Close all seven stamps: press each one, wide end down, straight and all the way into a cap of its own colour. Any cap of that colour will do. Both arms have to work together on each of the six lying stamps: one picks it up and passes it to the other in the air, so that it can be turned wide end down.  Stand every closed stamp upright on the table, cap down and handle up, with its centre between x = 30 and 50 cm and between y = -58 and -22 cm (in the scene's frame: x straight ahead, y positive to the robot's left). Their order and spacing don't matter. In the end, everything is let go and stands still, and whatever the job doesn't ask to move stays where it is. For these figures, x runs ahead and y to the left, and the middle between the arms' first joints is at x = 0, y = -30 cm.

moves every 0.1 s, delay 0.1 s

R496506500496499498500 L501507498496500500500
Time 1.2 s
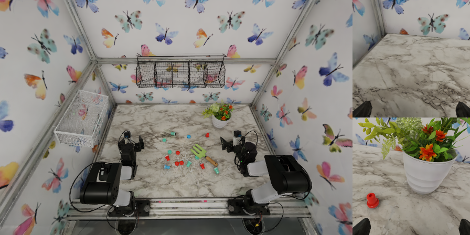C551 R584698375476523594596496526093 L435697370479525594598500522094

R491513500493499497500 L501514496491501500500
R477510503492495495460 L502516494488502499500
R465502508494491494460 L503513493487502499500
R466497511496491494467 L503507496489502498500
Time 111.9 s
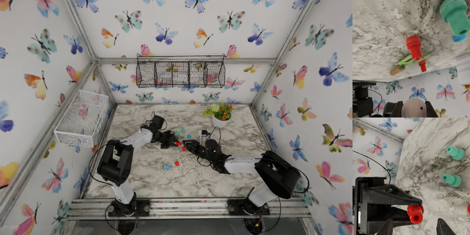C551 R514690358425528560545588516046 L506698360574567506513478597026

R478517504499500499500
R484515503
R493507503
R498504503
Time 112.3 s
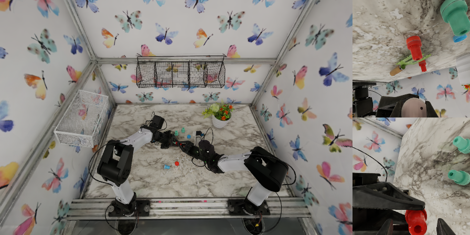C551 R508694358425529559546587515046 L506698360574568505513478597026

R500504503
R500505502
R500505502
R500506502
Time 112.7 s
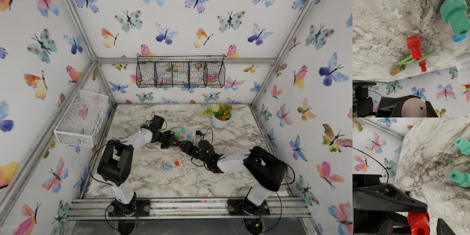C551 R508693358425528559546588516046 L506698360574568505513478597026

R500505502499501500460
R500503501499500500460
R500501501500500500475
R500500500500500500484
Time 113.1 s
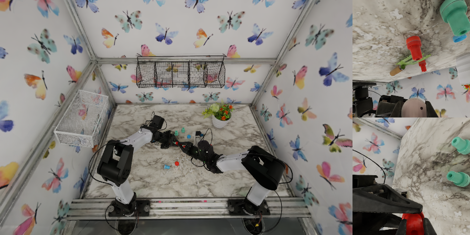C551 R508695358425529560546588515016 L506698360574568506513478597026

R500499500500500500484
R500499500500500500484
L500501500500500500518
L500501499500501500518
L494498493498502500513
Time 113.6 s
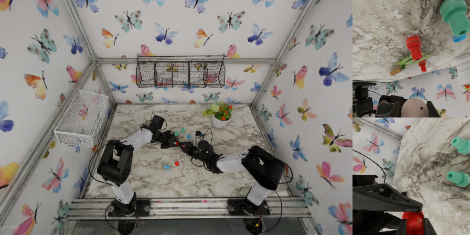C551 R508695358425529560546588515017 L506698360574568506513478597035

R500500500 L488495488497504501500
R500503498500498498490 L481486489501507500500
R500505497500497496490 L478475493507510499500
R500508495501495492490 L483473494513516498500
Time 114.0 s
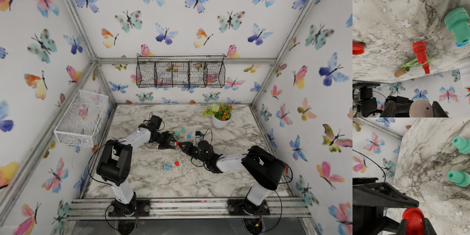C551 R507695358425529559546588515017 L501698358572569503516480597042

R501510493501492488490 L489478492516521498500
R501512490502489484490 L494488487516525498500
R502512487503486481490 L495494484515526499500
R503508486505484479490 L493496484515526499500
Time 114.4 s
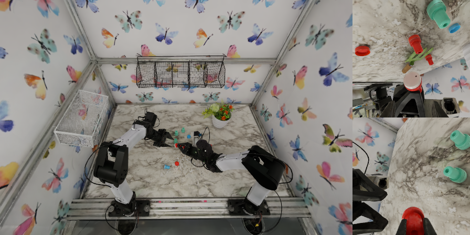C551 R507698357425536555553583518017 L497693358573569501532465588042

R505504487506483478490 L493498484515527499500
R505503486506482477490 L491500484515526499500
R505505485506481476490 L491502484514525499500
R506508482505481476490 L489503484513523499500
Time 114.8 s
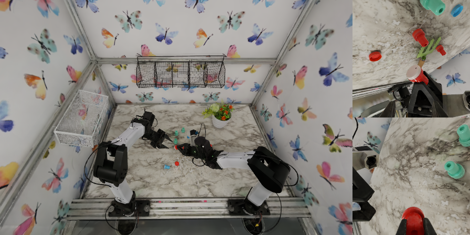C551 R506698354425548546565569533017 L493692354571570495554451569042

R506510480505481475490 L489502485511521499500
R506511478505481475490 L487503482512522499500
R506510477506481476490 L485505479513523500500
R504511475506480476490 L484508477514525500500
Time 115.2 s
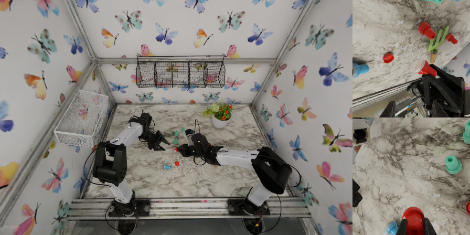C551 R506700351430561538571552547017 L489692350570571490565443550042

R506513475506481476490 L482511474515526501500
R507514477506481475490 L482513473515526502500
R508517479505482475490 L482512473516526502500
R509520480505482474490 L484510476517527502500
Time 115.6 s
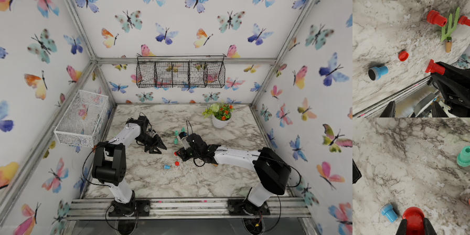C551 R505700346437571531570535563017 L485695345566573484574438524042

R510524481504482473490 L485509478517526502500
R512523485502486478490 L489507483512520502500
R512521487502487479490 L490507483511519502500
R512518488502488480490 L490506485511519501500
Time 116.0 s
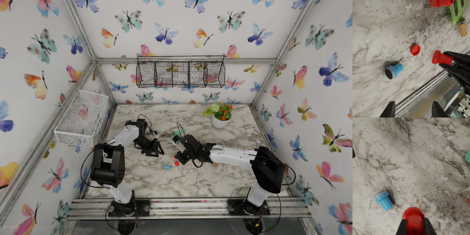C551 R505704343447580527565519573017 L481698341562576482578437499042

R509514489502489482490 L491506485509516501500
R507513489502489483490 L491505486510517501500
R507513490501489484490 L492505486511519502500
R508512491501491486490 L493504488509517502500
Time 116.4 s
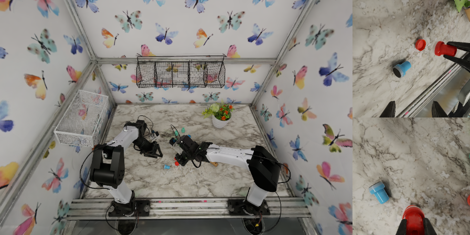C551 R504705341453585525561510579017 L480699339559579481576438482042

R507512491500492487490 L493504488510518502500
R507511491500493488490 L494505488511520502500
R505509492500494490490 L496503488509517501500
R506508493499495492490 L497502489506512501500
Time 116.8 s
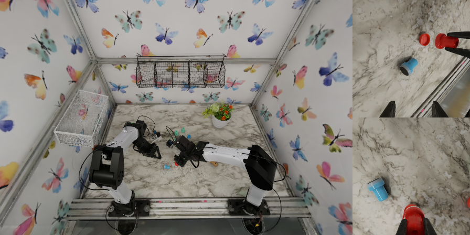C551 R503706341458587525556503583017 L478700338555581481573442463042

R507508493498496493490 L498501490502507501500
R507508494498497494490 L499501490500504501500
R507508494498498495490 L500501491
R507508494498498495490 L500501491
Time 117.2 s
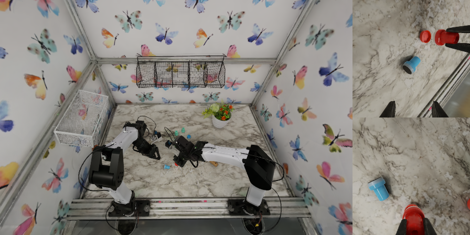C551 R503706340460588525554501584017 L477700338553583482570445456042

R507508494498498495490 L501500492
R507507494498498496490 L501500494
R505505496499499497490 L501500497
R503503497
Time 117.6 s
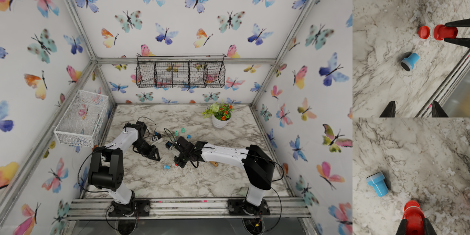C551 R504707339462590523553501585017 L477700336553583480570445455042

R502502498
R501502499
R502502500
hold
R502502500
R501502500
hold
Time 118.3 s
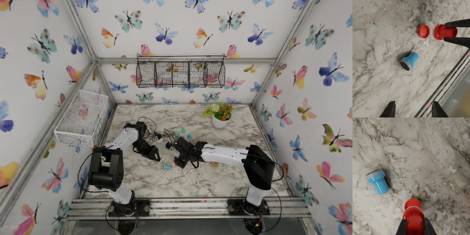C551 R505708339463590523553500585017 L477700336553583480570445455042

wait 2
R497501502500500501490
R495503503501500502490
R497510502
R499517500500500500490
R500516500
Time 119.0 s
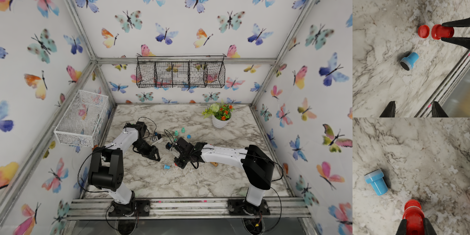C551 R505710339463590523553500585017 L477700336553583480570445455042

R498511501
R496504502
R496500503
R496500502
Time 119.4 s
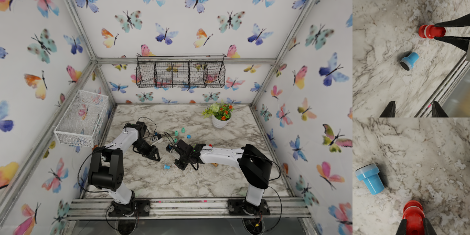C551 R505713338464591522553500585017 L477700336553583480570445455042

R497500502
R498500501
R498500501
R498502501
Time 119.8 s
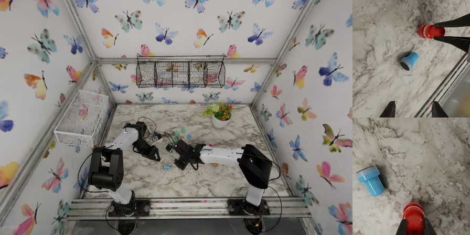C551 R505713339463590523553500585017 L477700336553583480570445455042

R499503501
R499506501
R500509500
R500510500
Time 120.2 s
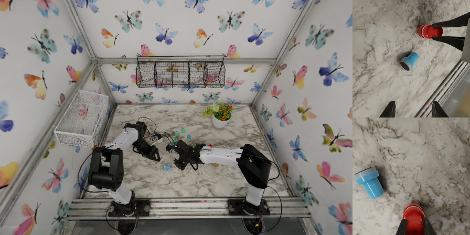C551 R505715339463590523553500585017 L477700336553583480570445455042

R500509500
R500507500
R500504500
R502504499
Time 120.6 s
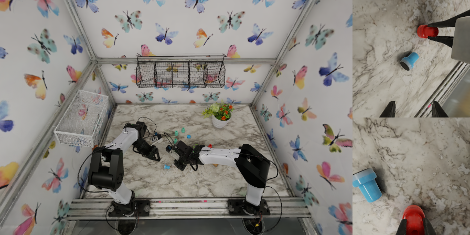C551 R504716339462590523553500585017 L477700336553583480570445455042

R503504498
R504500498
R504496497498500498490
R504483497
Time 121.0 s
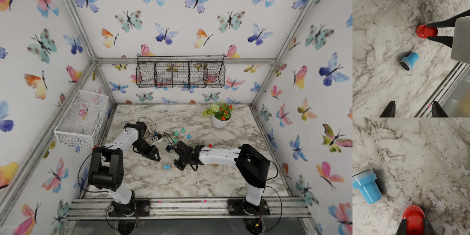C551 R504716339462589524553500585017 L477700336553583480570445455042

R504470497
R510460499 L500501500502502500500
R512450503 L500501501503504500500
R523450507 L500501501506508500500
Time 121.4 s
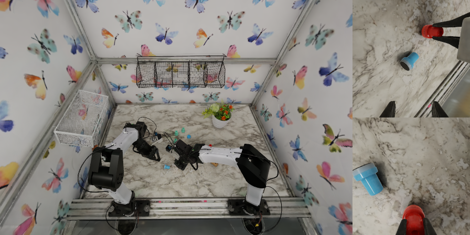C551 R506712338466592521553500585017 L477700336553583480570445455042

R532455511 L500502501508510501500
R532464510500500501490 L500502501508510501500
R536473508500500501490 L501502501509512501500
R538478506499501501490 L501501501510513501500
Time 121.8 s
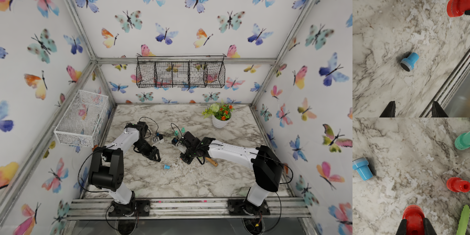C551 R515702343466591524555499583017 L478701336550584480566448446042

R542478508499502501490 L501501501511515501500
R531478506 L500500502510512501500
R530479506501501503490 L501500502511513500500
R533482506501501503490 L502500503512514500500
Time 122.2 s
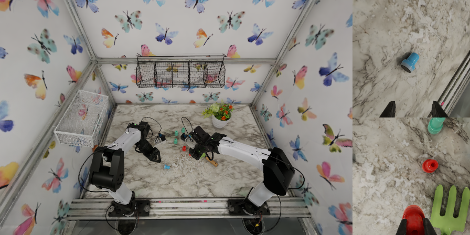C551 R527698348467591525559498581017 L478702336547586480559452435042

R540482508501502503490 L503500502514516500500
R529482507501501504490 L502500502511512501500
R527484507501500504490 L502500501512512501500
R529488507501500504490 L503500501512513501500
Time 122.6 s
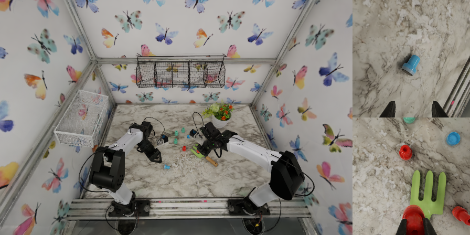C551 R538696352468590528562498578017 L480703336544588481551458425042

R535490508501501503490 L504501501513515500500
R540491510502501503490 L506502499513516500500
R538491510502500503490 L506504496513516500500
R530492507502499503490 L506503495511514500500
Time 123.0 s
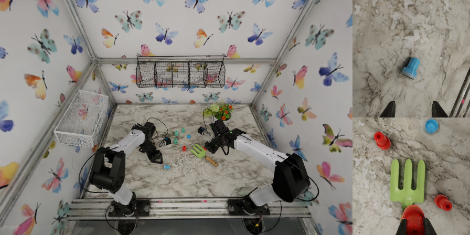C551 R549697356469591529566499575017 L482704335542589483541464416042

R529494507502498503490 L506504498513516500500
R530496507502497504490 L506506501516519500500
R531498510503498504490 L507509502519522500500
R527498512504498504490 L506508502520523500500
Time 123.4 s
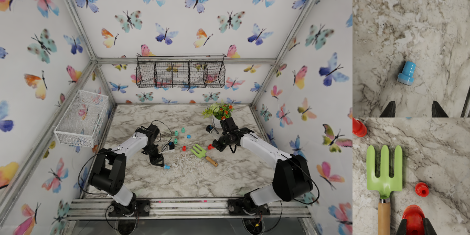C551 R561699360470591529568499573017 L484707333538591484527472408042

R513495508504497504490 L504504505516517500500
R507500507504497504490 L503502507516516500500
R505505505503497503490 L502502508515515499500
R507508504502498503490 L502502506514515499500
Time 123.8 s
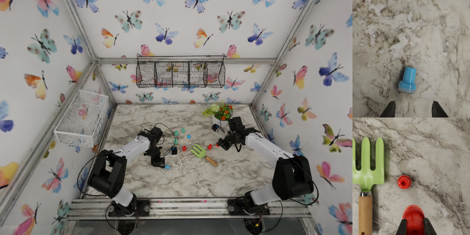C551 R568700363469590532569498573017 L486710333535593489510484402042

R504505504501499503490 L502500505512512499500
R502502504501499503490 L502499505511510499500
R500501503501499503490 L502499504510509499500
R501503501501499503490 L501499504509508500500
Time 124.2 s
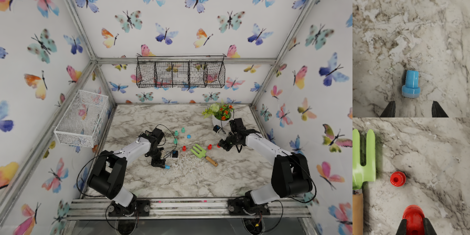C551 R571704364470590532569498573017 L487711333534594492499492400042

R501504500500500503490 L501499504509508500500
R500502500500500503490 L501498504508506499500
R498501500500499503490 L501498502507505499500
R498501498500499503490 L501498500505505499500
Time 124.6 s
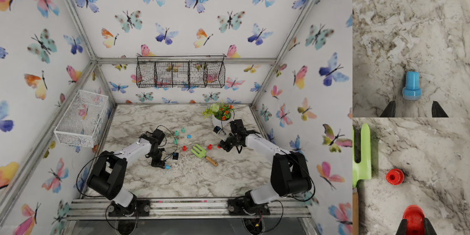C551 R572706364470590531569498572017 L487712333533594494493496400042

R498500498500499503490 L501497500505504499500
R498498499500499503490 L500497501504503499500
R497496500500500503490 L499497502504502499500
R497495501500500503490 L500496502504501499500
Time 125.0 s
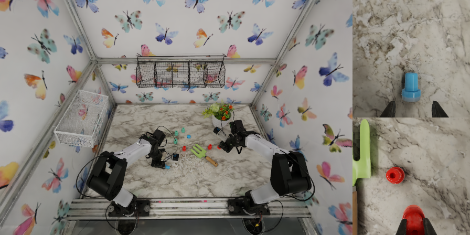C551 R572708363470590530569499573017 L487713333533594494490497401042

R497495501501500503490 L500496502504501499500
R497495501501500503490 L499496502503501499500
R498495501501500503490 L500497501503501499500
R499495500 L500498501
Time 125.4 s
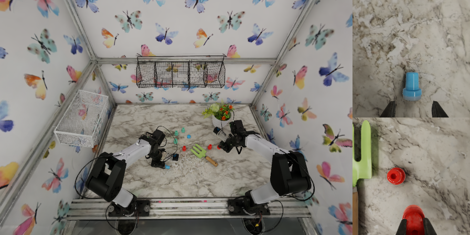C551 R572708363469590530569499573017 L487712333534594496489499401042

R499496501
R499496500
R499496500
R500497501
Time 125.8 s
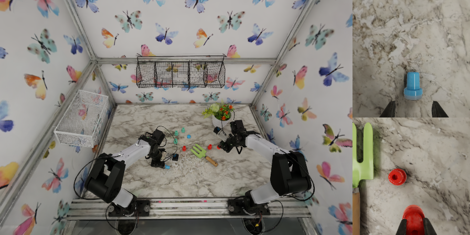C551 R571707363468590530569501573017 L487712333534594497489501401042

R500497501
R500497500
R500498500
hold
hold
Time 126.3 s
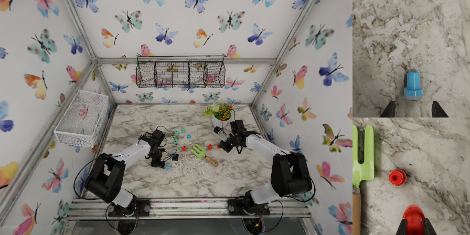C551 R571707363467589531569500573017 L487712333534594497489501401042

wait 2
R499504504501500500490 L503504505502500499500
R499508508503500500490 L505509510504500498500
R499517506 L504519507503500499500
R500527502500500500490 L502529502500500500500
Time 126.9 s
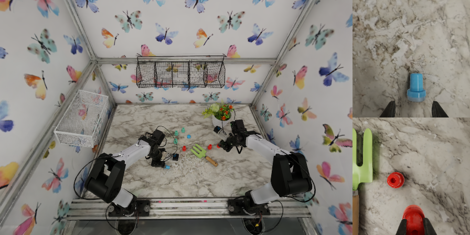C551 R571707365467588534569498573017 L488713335535594500489504401042

R500531498 L499529498497500501500
R501529498497500500490 L499524496497500502500
R501521498 L500513499
R500516499498500500490 L501508501
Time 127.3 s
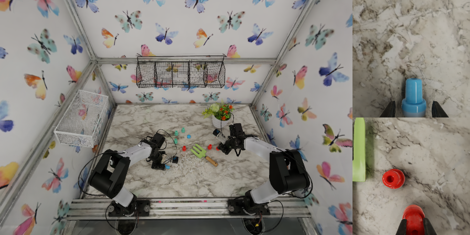C551 R571713364467589532569499573017 L487720333534594498489502401042

R500512499 L501506500
R501510499 L501506499
R501509498 L500506498
R501509497 L500506498
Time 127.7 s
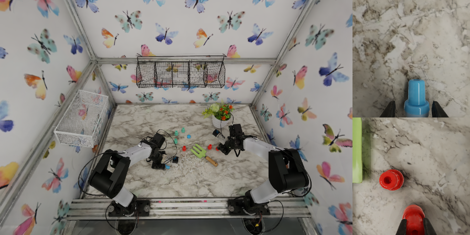C551 R571715364467588533569499573017 L487720334534594499489503401042

R501510497497500500520 L500505498
R501510497497500500520 L500503499
R501509497497500499518 L500501499499499500474
R501505497 L500501500499499500474
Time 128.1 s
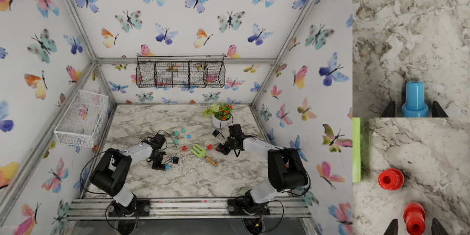C551 R571716364467589532569500573035 L487721333534594497488501401036

R500497498 L500500499499500500486
R501492497498500500500 L499500499499500500492
R499479497 L499495498499500500492
R497465499499500502500 L499489497498500501492
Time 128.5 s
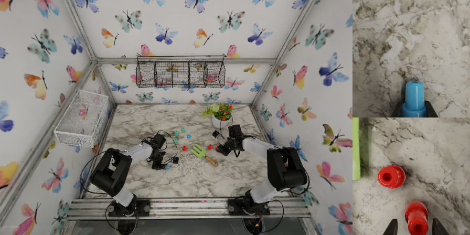C551 R572717363467590529569501573036 L487721333534594497489501401025

R489456503501501507500 L500475499499500500490
R481454503501502512500 L501461502500499499490
R470463499498504518510 L506456509505499495490
R460469496496504521510 L509458513507498492490
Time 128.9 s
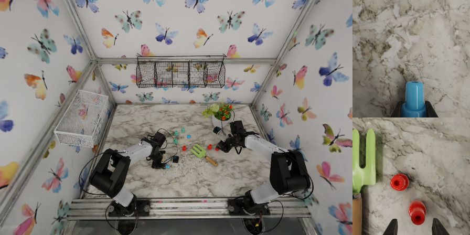C551 R569708364462588530569505572038 L487716333533594496489500401025

R463474496497504519506 L508470509505498493490
R459472498498504519500 L509476510505498491490
R457469502500505520500 L511478513507498489490
R452469502500505520500 L513476516509497487490
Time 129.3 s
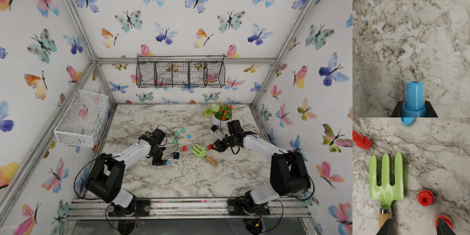C551 R559704362449582526570521568046 L489710336536593501490505401025

R449470502500505522500 L517474523512496483490
R449471502499506523500 L520473528513495481490
R456475503499506521500 L520475528513495481490
R456476503499506523500 L523474532515495479490
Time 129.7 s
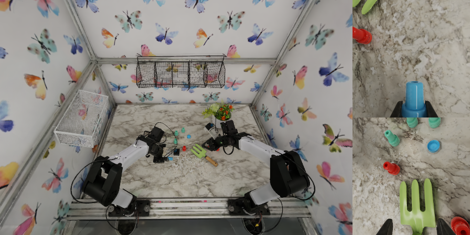C551 R543699361434571526566538564046 L493706342548587511496515401025

R454477504499507525500 L525473536517495477490
R463480503499505521500 L521475531515496480490
R462480505499505523500 L521476532516496479490
R464480507499506524500 L520478530516496479490
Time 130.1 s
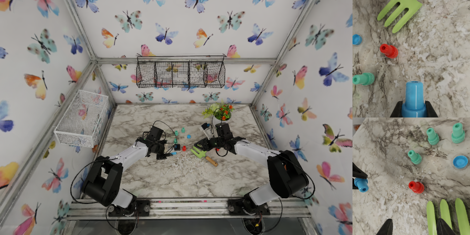C551 R533696360424559527562551560046 L498704348558578522503525403025

R470485505499505520500 L516481525514496482490
R471483504499504521500 L516479526515496481490
R474480507501505522500 L516478527516496480490
R476481506501505521500 L515479525516496481490
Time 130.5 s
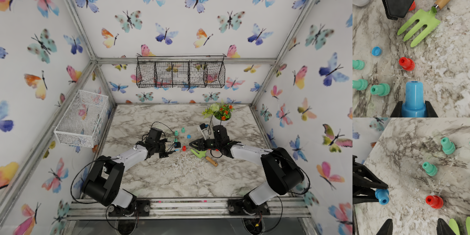C551 R525695360416546529554564554046 L502702354567567532511534407025

R479480506502504521500 L513478523515497483490
R482475507503504520500 L511476522514498485490
R484473508504504519500 L510476519513499487490
R485474506504503518500 L508479516511499489490
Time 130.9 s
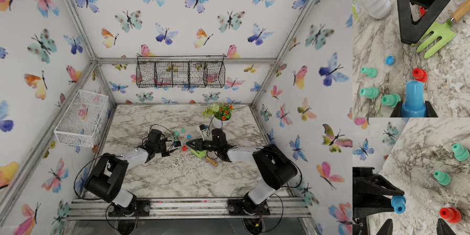C551 R521695360411533532545574550046 L505701358573556541519541411025

R488478504504502514500 L505482512509499491490
R491485502503502510500 L503486509507500493490
R493490501502501507500 L502490506505500495490
R494493500502501505500 L502492504504500496490
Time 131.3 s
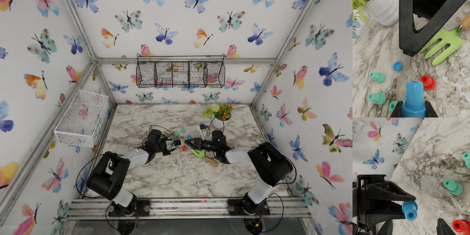C551 R518692361409523533537579549046 L506700360575550544522544413025

R495495500502501504500 L501492504503500496490
R496494500502501503500 L501491504503501497490
R496493501503501502500 L501491504504501497490
R496493502503501502500 L501490504504501497490
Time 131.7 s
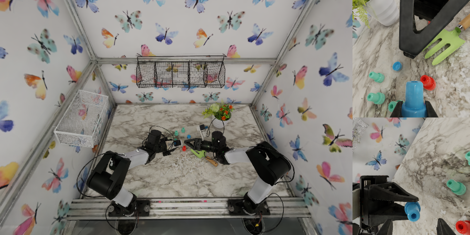C551 R518692361408522533536580548046 L506700360575550544523543413025

R497493502503501502500 L501490505504501497490
R497494502503501501500 L501491504503501497490
R499496502 L501493504503500498490
R500498502 L501495502
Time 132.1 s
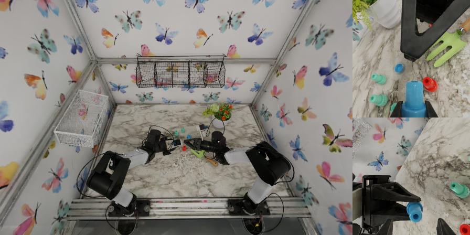C551 R517691361408520534535579550046 L506699361576547545523544413025

R500498502 L501497501
R500498501
hold
hold
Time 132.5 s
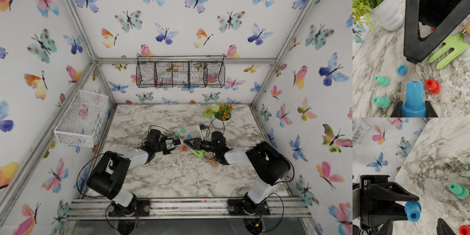C551 R517691361408520535536579549046 L506698361576546545523546414025

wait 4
R496499503501501501500
R492499504502503502500
R483505503502502501500
R476512501500501501500
R479513501499500500500
